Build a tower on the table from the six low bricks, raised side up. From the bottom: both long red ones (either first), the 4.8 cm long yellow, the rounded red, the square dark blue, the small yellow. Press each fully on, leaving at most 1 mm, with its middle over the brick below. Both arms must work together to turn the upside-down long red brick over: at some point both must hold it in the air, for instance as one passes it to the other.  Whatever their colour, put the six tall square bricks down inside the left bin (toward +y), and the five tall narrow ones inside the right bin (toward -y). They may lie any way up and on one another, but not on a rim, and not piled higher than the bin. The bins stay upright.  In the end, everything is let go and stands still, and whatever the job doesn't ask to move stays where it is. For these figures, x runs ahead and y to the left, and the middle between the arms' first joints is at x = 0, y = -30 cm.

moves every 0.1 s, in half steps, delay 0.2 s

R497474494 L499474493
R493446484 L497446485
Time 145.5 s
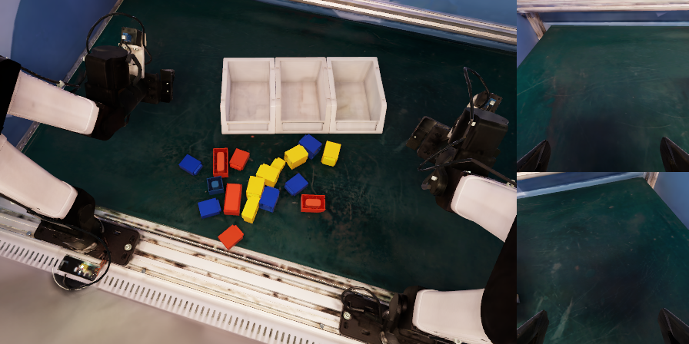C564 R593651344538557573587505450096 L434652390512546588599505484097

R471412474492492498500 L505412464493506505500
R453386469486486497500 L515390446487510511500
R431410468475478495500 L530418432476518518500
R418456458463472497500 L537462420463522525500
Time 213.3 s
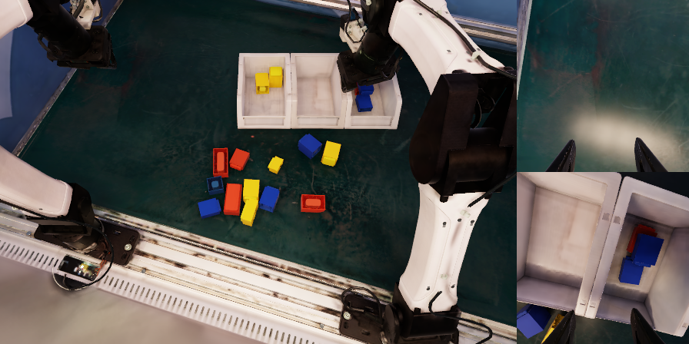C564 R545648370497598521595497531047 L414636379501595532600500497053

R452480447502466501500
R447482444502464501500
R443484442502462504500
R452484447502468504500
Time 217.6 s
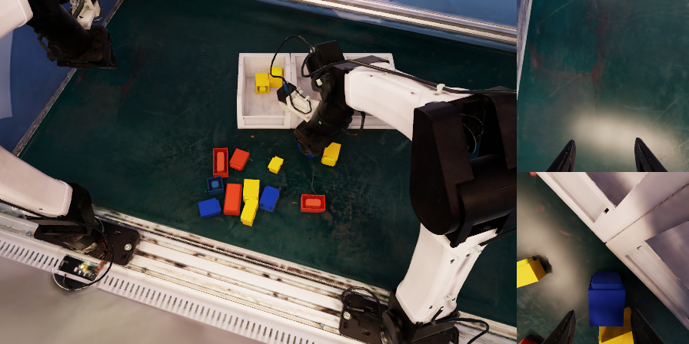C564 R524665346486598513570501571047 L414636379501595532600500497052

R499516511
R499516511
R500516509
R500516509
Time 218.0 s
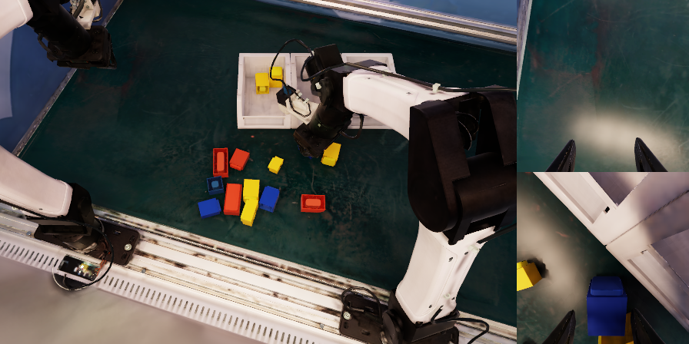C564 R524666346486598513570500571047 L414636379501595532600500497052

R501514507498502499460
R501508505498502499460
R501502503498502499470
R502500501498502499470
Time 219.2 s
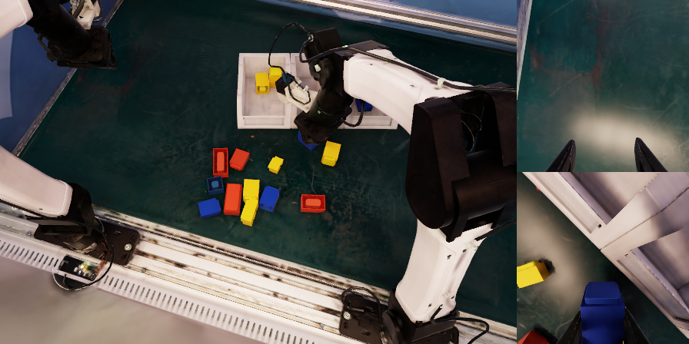C564 R523654351486598513571501571031 L414636379501595532600500497052

R459446527505550499490
R457476540504556500490
R460492551506560501490
R460488558510562503490
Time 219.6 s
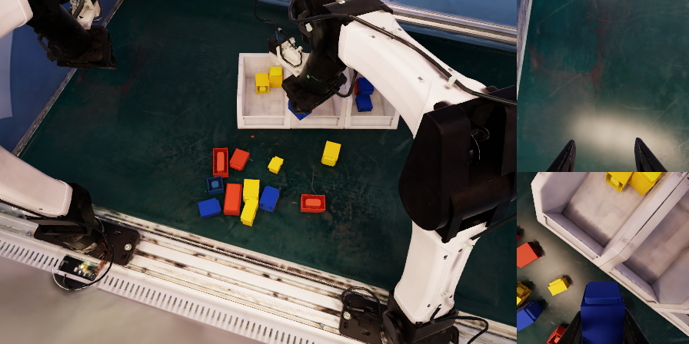C564 R515641357487597521582499558031 L414636379501595532600500497052

R461478561514564503490
R460470562516564504490
R477474540512548502490
R483480534510544503490
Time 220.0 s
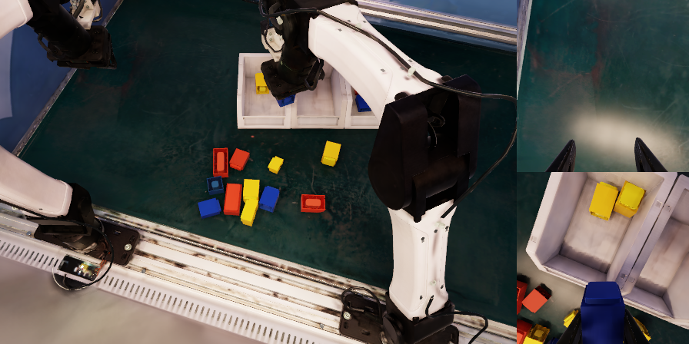C564 R506642367491596528594500533031 L414636379501595532600500497052

R486482529508542502490
R482478536512540502490
R481484529511534501490
R486486520507530499490
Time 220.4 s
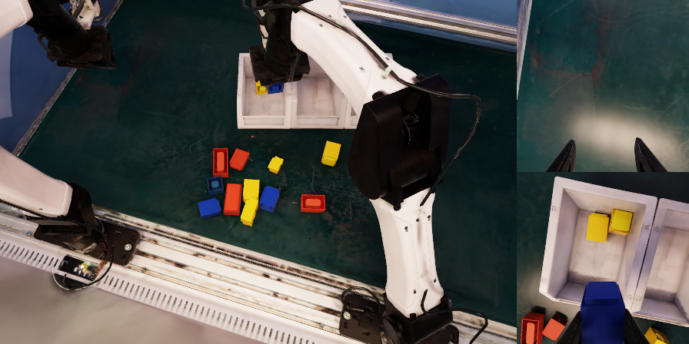C564 R502641373493594533599502515031 L414636379501595532600500497052

R491486520505526499490
R496488516505522499490
R501492510503516495490
R502496504501512494490
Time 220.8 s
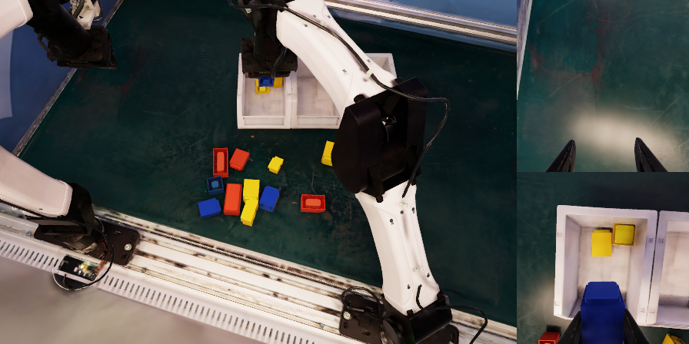C564 R499642377495594535600503504031 L414636379501595532600500497052

R501498507501510494490
R502498504501508494490
R503494502503506495490
R505488499503506495490
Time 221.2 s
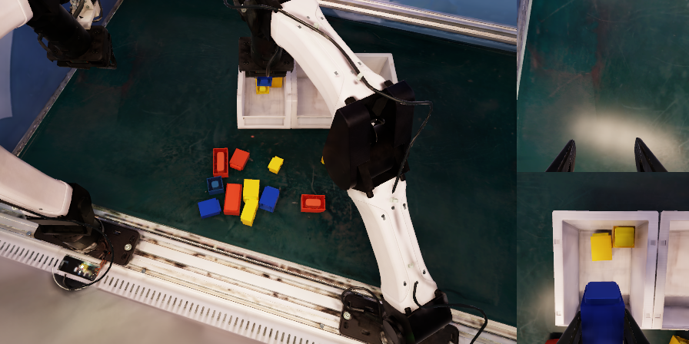C564 R498644378497594534600503501031 L414636379501595532600500497052

R504484500505504496490
R504482500505504496490
R505482503506504497490
R503484502506504497490
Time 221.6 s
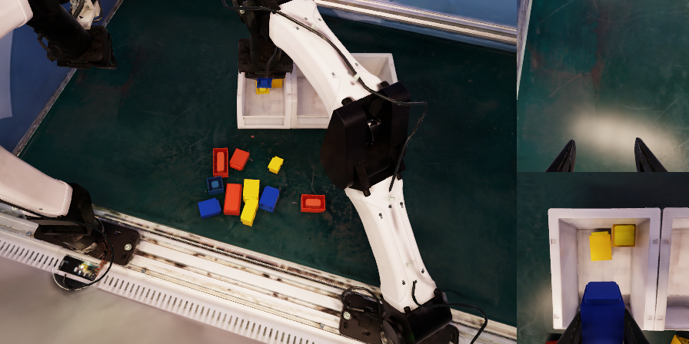C564 R498644378498594533600502500031 L414636379501595532600500497052

R503486502
R502486501
R502488501
R500488500
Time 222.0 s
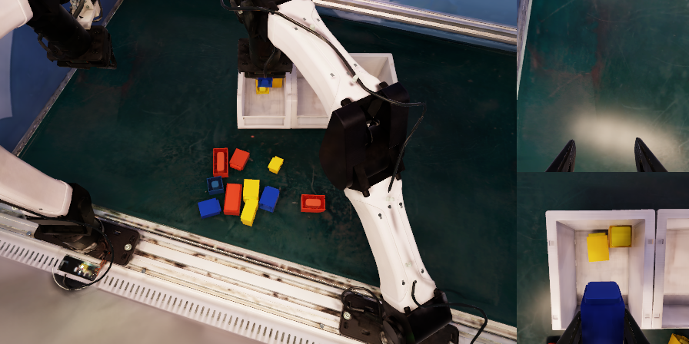C564 R499644378501594534600500499031 L414636379501595532600500497052

R500488500
R500488500
R500490500
R499490502
R499490502
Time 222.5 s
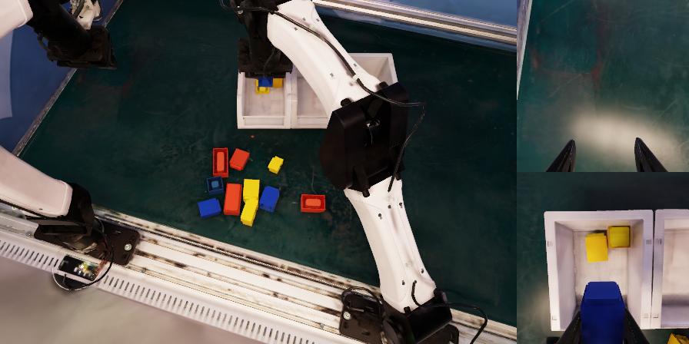C564 R499644378501594534600499498031 L414636379501595532600500497052

R498492503
R498494503
hold
hold
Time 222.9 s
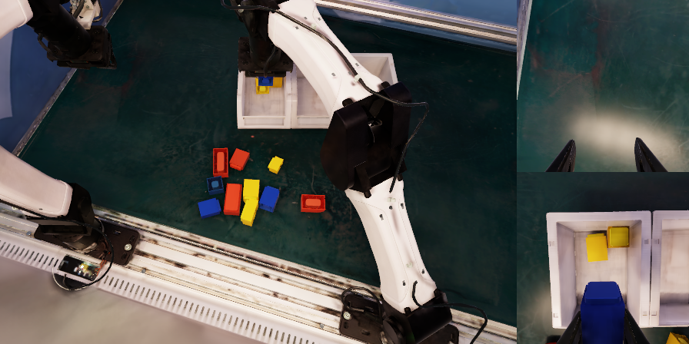C564 R499643378501594535600500498031 L414636379501595532600500497052

hold
R495514497
R490526494501498503490
R495556497
R497574505
R496560511
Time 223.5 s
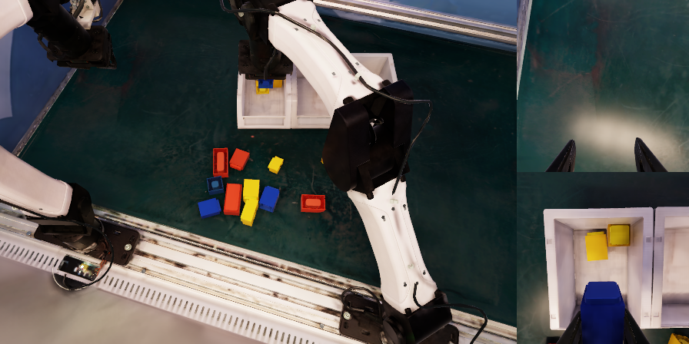C564 R499646376501594534600499499031 L414636379501595532600500497052

R495556518504500505490
R495552525504500505490
R500554516
R504560505497500501490
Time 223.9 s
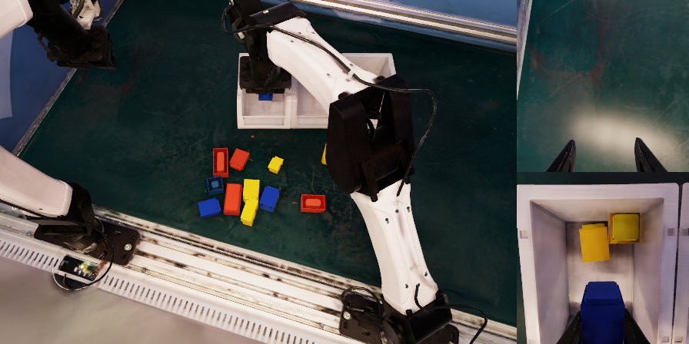C564 R499655377500594535600500499031 L414636379501595532600500497052

R505556496494500499490
R504540498494500499490
R503530502496500500514
R505532499494500499511
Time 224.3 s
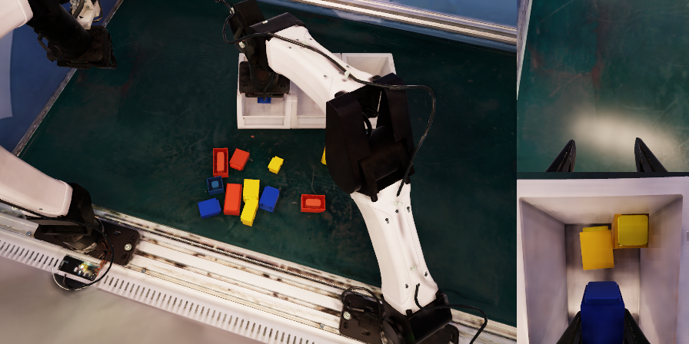C564 R498658378500593536600501499031 L414636379501595532600500497052

R506532497494500499509
R507532495492500498500
R507518492492498498500
R507506488490498497500
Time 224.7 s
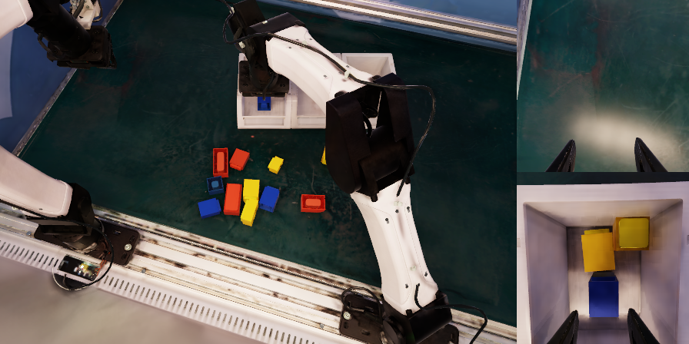C564 R498658378499593537600501499041 L414636379501595532600500497052

R507476488492498498500 L522504494
R506446490497498498500 L543506490500502500500
R505442491 L546508487
R518436485498500499500 L561508482503502499500
